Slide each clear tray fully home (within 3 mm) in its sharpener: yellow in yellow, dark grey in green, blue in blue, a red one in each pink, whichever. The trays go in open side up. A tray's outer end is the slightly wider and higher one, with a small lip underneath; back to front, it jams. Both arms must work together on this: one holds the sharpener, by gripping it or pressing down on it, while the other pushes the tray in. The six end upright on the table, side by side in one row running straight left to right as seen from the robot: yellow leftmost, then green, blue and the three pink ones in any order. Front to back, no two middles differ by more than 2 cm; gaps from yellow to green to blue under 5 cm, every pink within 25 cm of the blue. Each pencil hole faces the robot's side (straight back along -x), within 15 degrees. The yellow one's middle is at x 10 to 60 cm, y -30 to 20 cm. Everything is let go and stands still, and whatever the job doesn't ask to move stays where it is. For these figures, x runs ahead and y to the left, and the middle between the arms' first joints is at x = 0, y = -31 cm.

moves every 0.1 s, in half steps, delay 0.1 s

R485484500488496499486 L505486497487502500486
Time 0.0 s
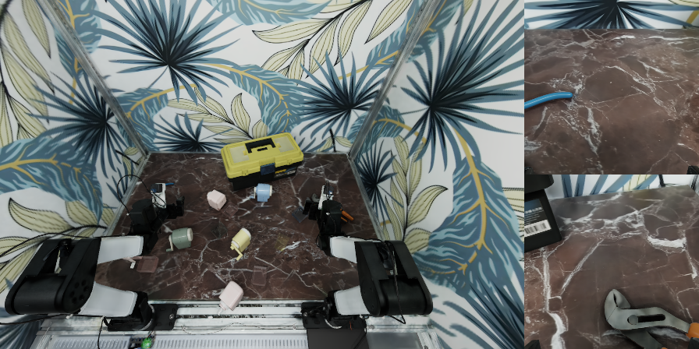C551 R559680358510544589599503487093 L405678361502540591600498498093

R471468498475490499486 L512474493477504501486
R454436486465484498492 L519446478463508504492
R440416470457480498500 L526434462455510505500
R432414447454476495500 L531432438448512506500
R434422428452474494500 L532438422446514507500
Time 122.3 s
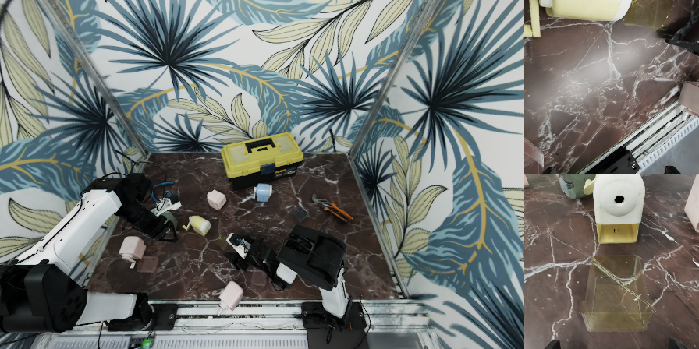C551 R468695315420540546550500587068 L422663311539591484584458465067

L501500544495454517500
L501502546495454517500
L501502546495454517500
L503502547496454520500
L505502547496452520500
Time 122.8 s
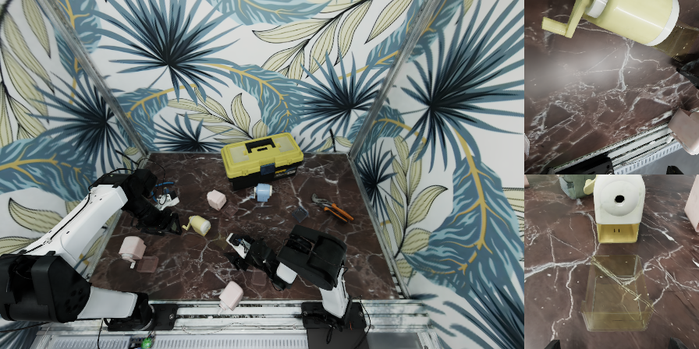C551 R468695315420540546549500587068 L423664315534593485593465493068

L505502545496452520500
L505502547497452518500
L505504547499452518500
L507504548499452518500
L507504548501452519500
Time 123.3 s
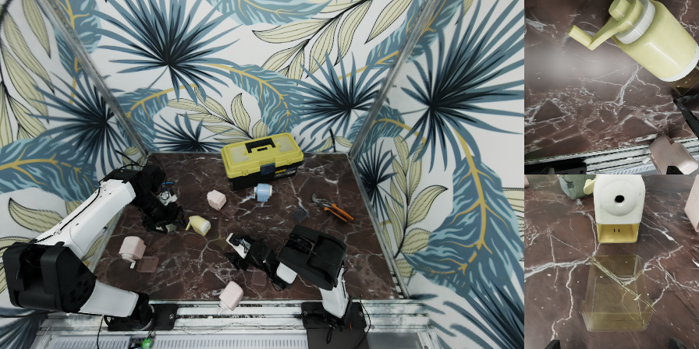C551 R468695315420540546549500587068 L425666319528595485595475521068

L509504548501450519500
L509504547501450519500
L511504547503450520500
L511506547503450518500
L510506549503450518500
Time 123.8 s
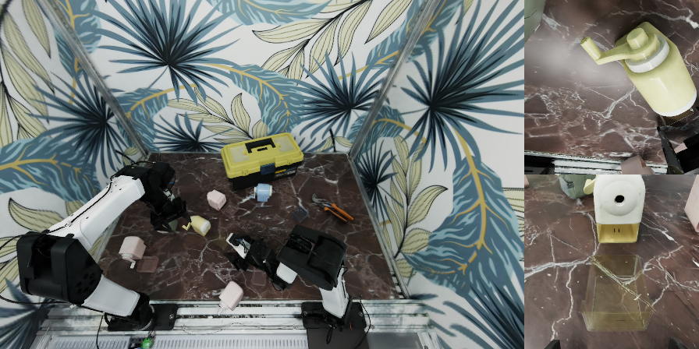C551 R468695315420540546549500587068 L427667324523596486587486547068

L512506550505450518500
L514506550505450518500
L517506547505450518500
L515506546508450517500
L509502540509462513500
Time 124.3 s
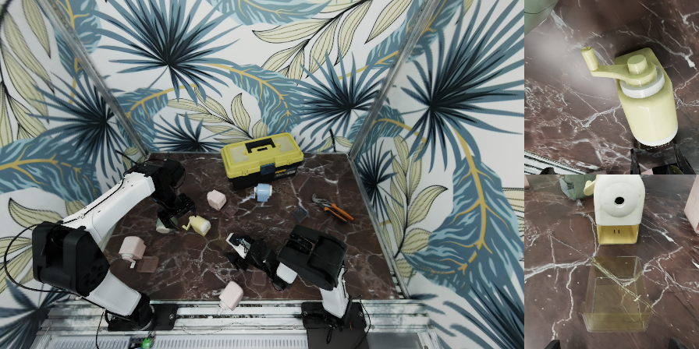C551 R468695315420539546549500587068 L431670328517598488571496570068

L508502538509466513500
L508500538509470511500
L512502537509472511500
L513504535510476509500
L513502533510480509500
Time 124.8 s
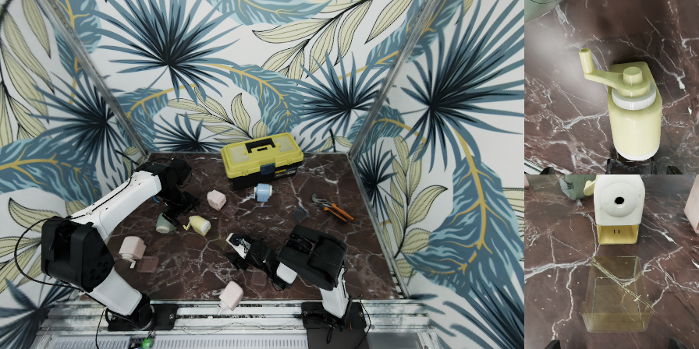C551 R468695315420539546549500587068 L433671331514599490557501582068

L513502533510484509500
L510500530508488507500
L505498526509492505500
L501496525509494505500
L501496523510498503500
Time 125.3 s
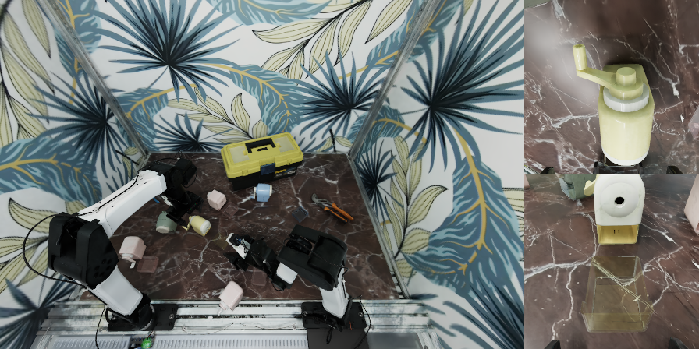C551 R468695315420539546549500587068 L435672332512599490551502586068

L501496523510498503500
L501496523510498503500
L501496519510500503500
L500498513506500502500
L500500506
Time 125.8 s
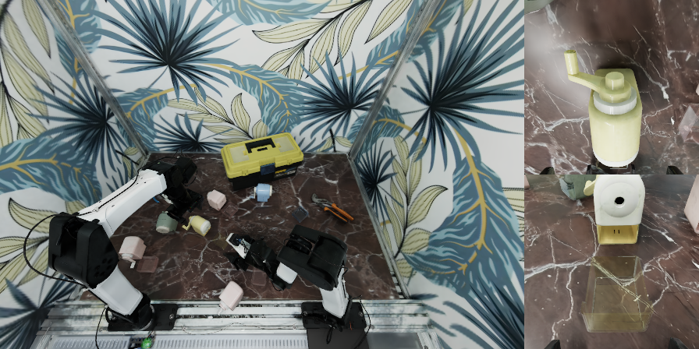C551 R468695315420539546549500587068 L435671334511599494550500587068

hold
hold
hold
hold
L506524508504498499500
L510546515509496498500
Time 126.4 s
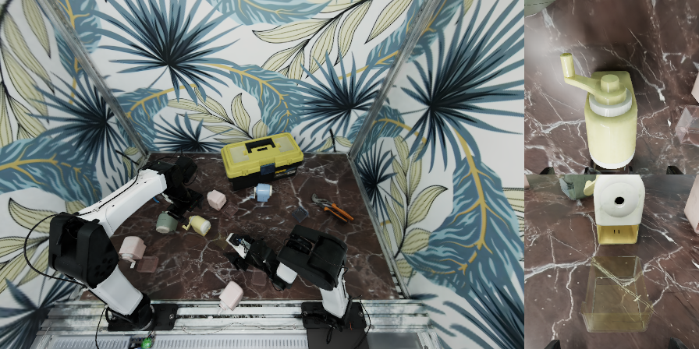C551 R468695315420539546549500587068 L435671335511599495550499587068

L509548513507496498500
L506556502
L504550501
L504552495498498499500
L504540495
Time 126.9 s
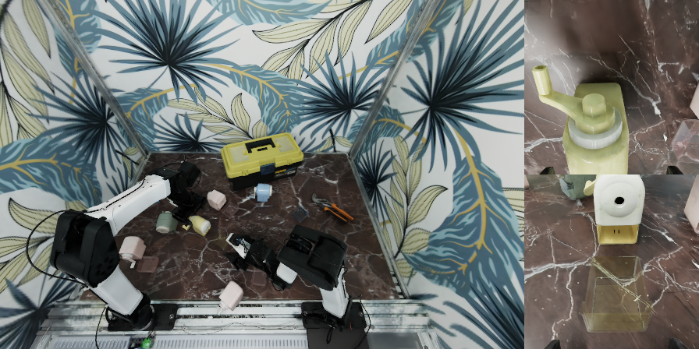C551 R468695315420539546549500587068 L436679337512599498548496587068

L502536492
L501532488
L498530485496500501500
L498528485
L497522489
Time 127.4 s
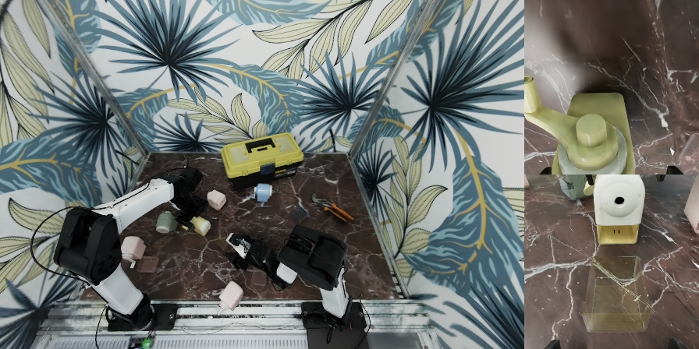C551 R468695315420539546549500587068 L437684337512599498548496588068

L496524484493500502500
L497526482493500502500
L497524480493500502500
L496520480493500502500
L495514482495500503500
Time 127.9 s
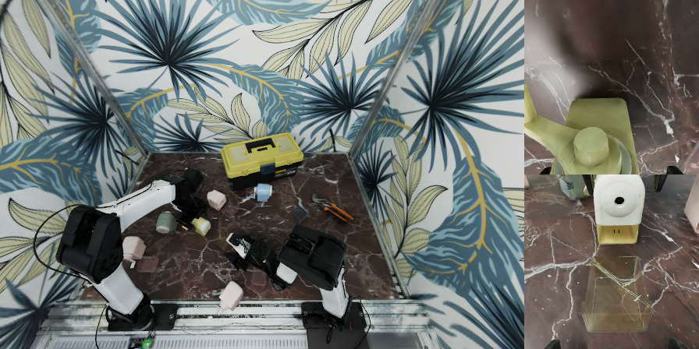C551 R468695315420539546549500587068 L437687336512599497548497588068

L494512484
L494512484
L496510486
L496510486
L496510486496500501460
L497508491496500501460
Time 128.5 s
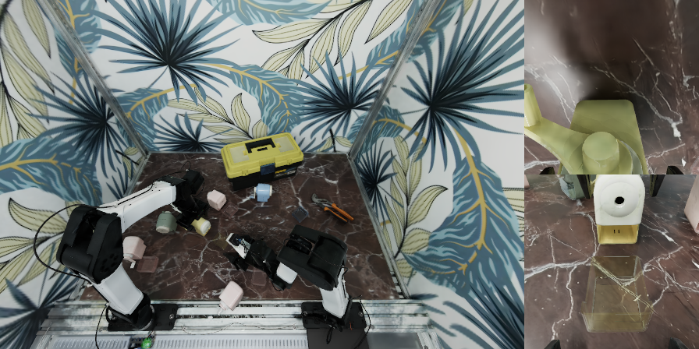C551 R468695315420539546549500587068 L437688335511599496548498588059

L499504496498500499460
L499502498498500499460
L499502498498500499460
L499502498498500499460
hold
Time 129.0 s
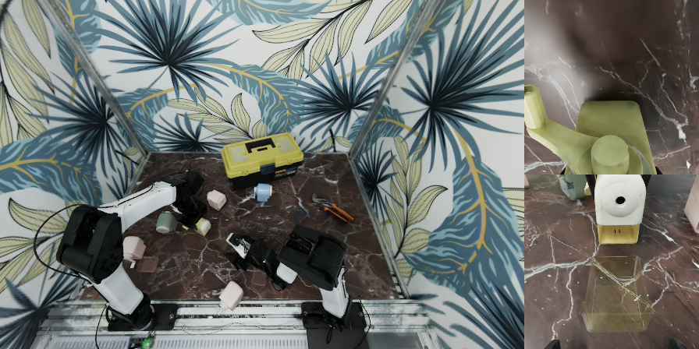C551 R468695315420539546549500587068 L437688335511599495548499588045

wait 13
R492504506
R484508512500502500500
R479512515
R476518516
R482524511
R485524508
R490518505
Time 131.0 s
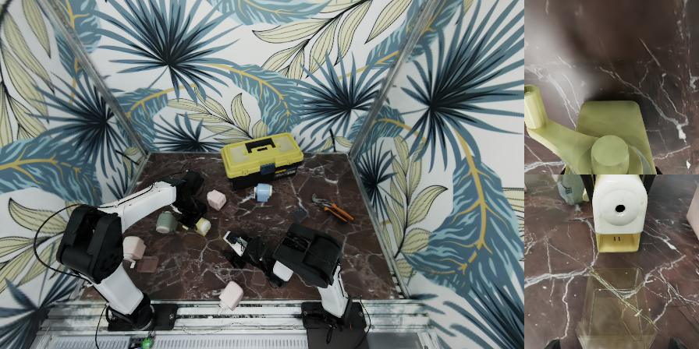C551 R465695317420538546549500587068 L437688335511599495548499588045

R493516504
R495514503
R495514503
R495514503
R496514501
R498514501499502498460
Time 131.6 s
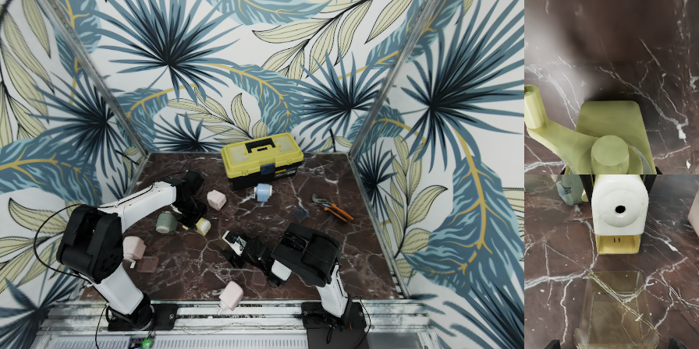C551 R464696318420538546549500587068 L437688335511599495548499588045

R499510502498502499460
R499504502500502500460
R499502502500502500461
R500502500500502500461
R502502501500502500461
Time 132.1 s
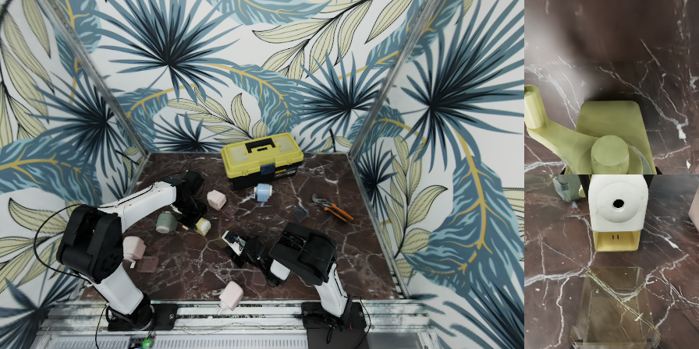C551 R464697318420539546550500587040 L437688335511599495548499588045

R496502505
R491502508
R488502511
R486502511
R486502511
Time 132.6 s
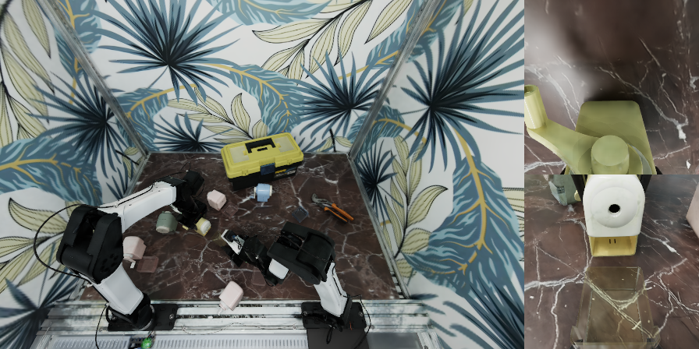C551 R462697320421538547551500586040 L437688335511599495548499588045

R485502510
R485502510
R489502507
R495502503
hold
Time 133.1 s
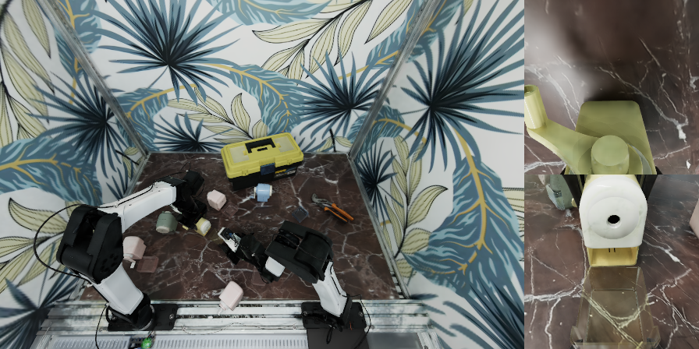C551 R459697321421538547551500586040 L437688335511599495548499588045

hold
hold
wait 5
R494502500
R486504504
R486506504
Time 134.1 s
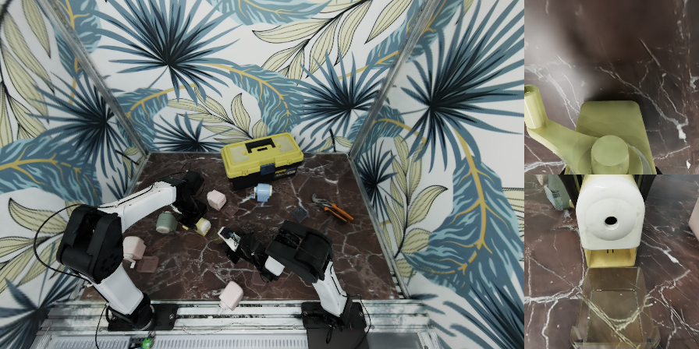C551 R459697322421539547551500586040 L437688335511599495548499588045

R484506504
R484504504
R481504507
R479504506
R484502504
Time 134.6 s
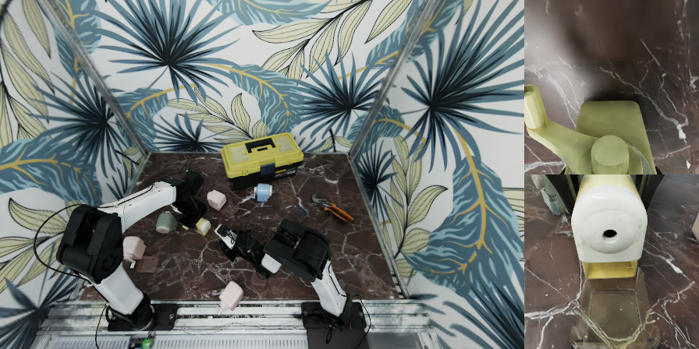C551 R456697324421539547551500586040 L437688335511599495548499588045

R490498499
R494492498503500503490
R495488496503500505490
R496488499503500505490
R497488497503500505490
R497488497503500505490
R497488497505500506490
R492486500505500506490
R487482502504500507490
R483482508504500507490
R478482510504500507490
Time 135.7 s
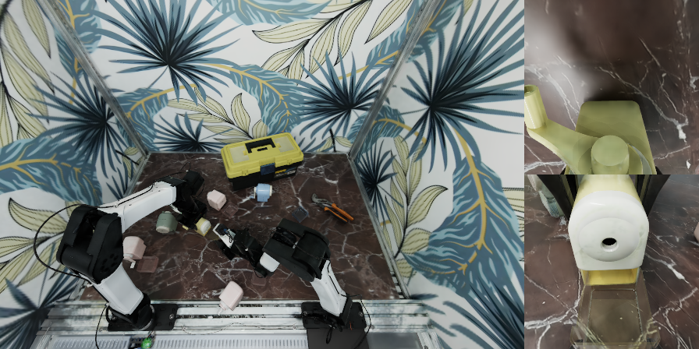C551 R455697325421539547551500586040 L437688335511599495548499588045

R474488511505500506490
R474496511
R473498513
R475502513
R480502511
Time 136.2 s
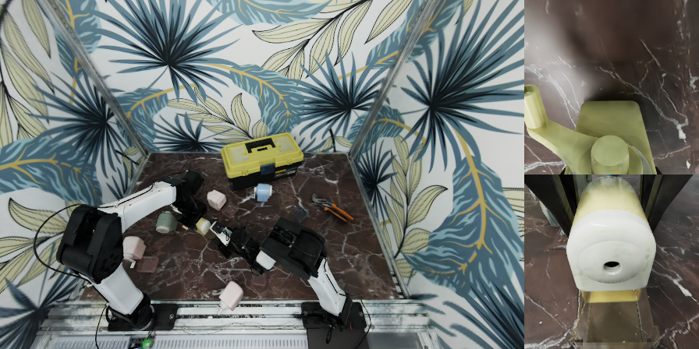C551 R451697327420537547551500586040 L437688335511599495548499588045

R480500511
R480500511
R483500508
R483500509
R483500509
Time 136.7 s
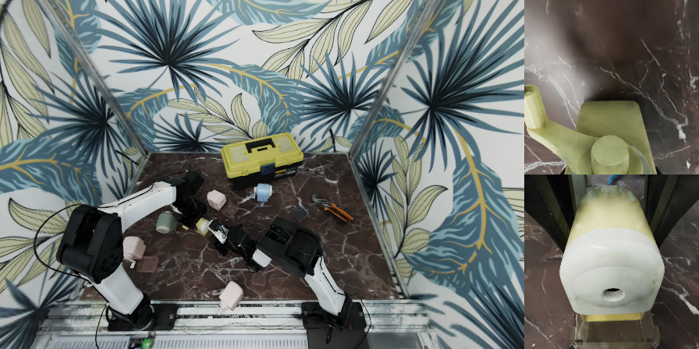C551 R447697329419536547550500587040 L437688335511599495548499588045

R483500508
R485500508
R485500510
R483500509
R483500509
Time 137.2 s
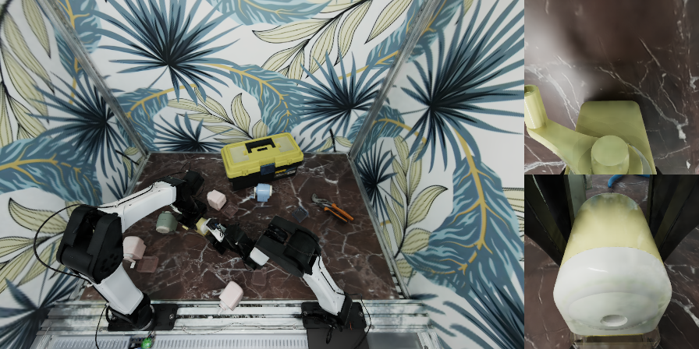C551 R445697330419536546550500587040 L437688335511599495548499588045

R483500509
R483500509
R485500510
R488500507 L501502496
R490500505 L503502497
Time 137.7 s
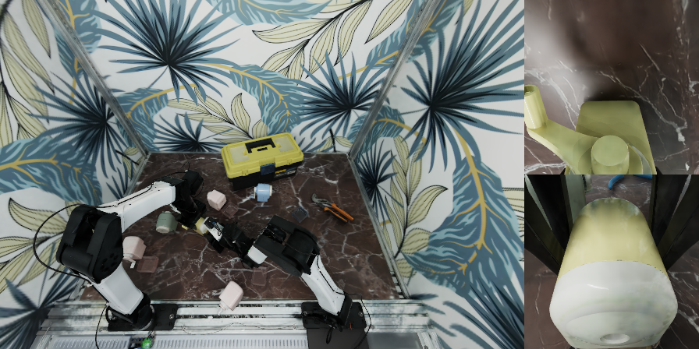C551 R443697331419536546550500587040 L436688335510599496548499588045

R490500505 L504504495
R490500505 L504502495
R490500505 L504502495
R490500505 L504502495
R490500505 L504502495
R495500503500502500526 L504502495
R500500500500504500526 L504502495
R507500498502504501523 L504502495
R512498493 L504502495
R528498481 L504502495
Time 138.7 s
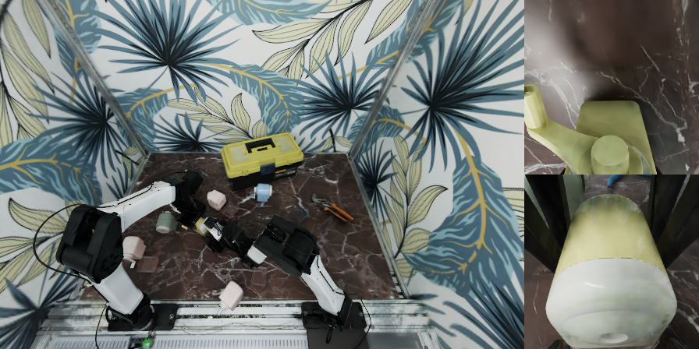C551 R443697331420537546550500587065 L436688335510599496548499588045

R538492476 L504504495
R535484479 L504502495
R523484486501502502484 L504502495
R512484495501502502484 L504502495
R505484497501502502491 L504502495
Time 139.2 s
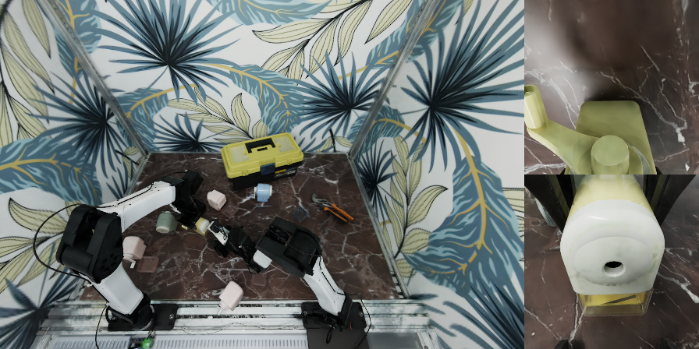C551 R449699328420537547550500586054 L436688335510599496548499588045

R504484499 L504502495
R505484497 L504502495
R504484499 L504502495
R500484500503500503460 L504502495
R494484505503500503460 L504502495
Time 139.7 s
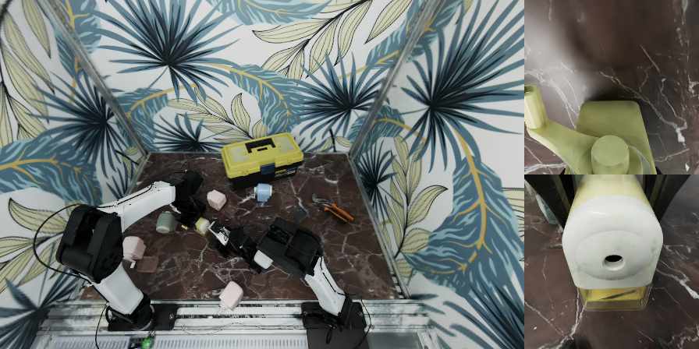C551 R449698327420538547550500586040 L436688335510599496548499588045

R485486510503500503479 L504502495
R477488514 L504504495
R472486517 L504502495
R472488517 L504502495
R475496513 L504502495
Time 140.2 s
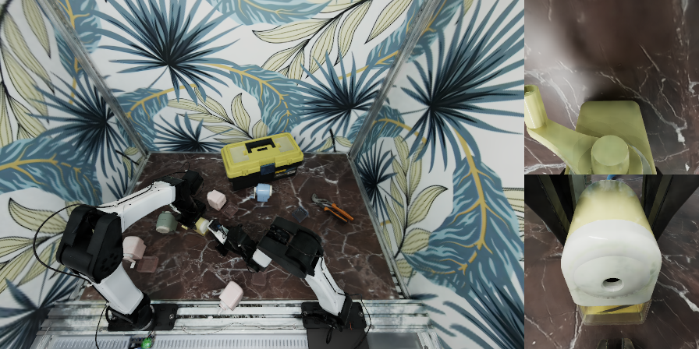C551 R447697329420537547551500586009 L436688335510599496548499588045

R478504512 L504502495
R478508512 L504502495
R481512509 L504502495
R486518504 L504502495
R489518503 L504502495
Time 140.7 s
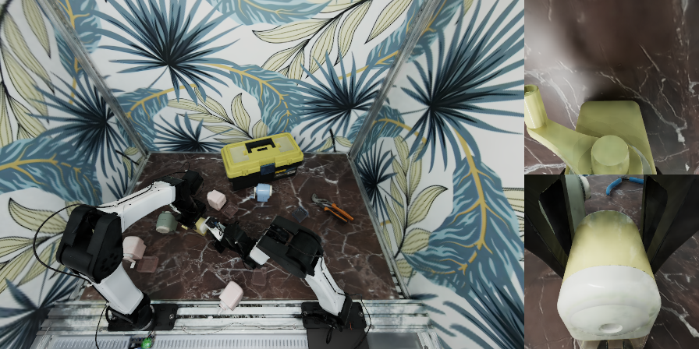C551 R445694331419535547551500586009 L436688335510599496548499588045

R489516503 L504502495
R489514503 L504502495
R489514503 L504504495
R489508503 L504502495
R489498503 L504502495
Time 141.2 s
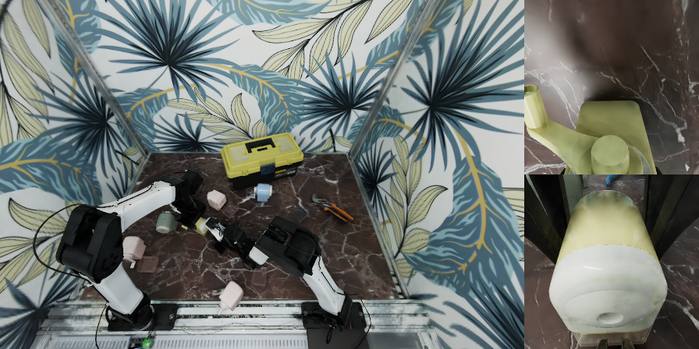C551 R445697331420538547551500586009 L436688335510599496548499588045

R489490503 L504504495
R489490503 L504502495
R489490503 L504502495
R506490493 L504502495
R524488482 L504502495
R551476484502502499540 L504502495
R574462489500502492540 L504502495
R573452499501502488532 L504502495
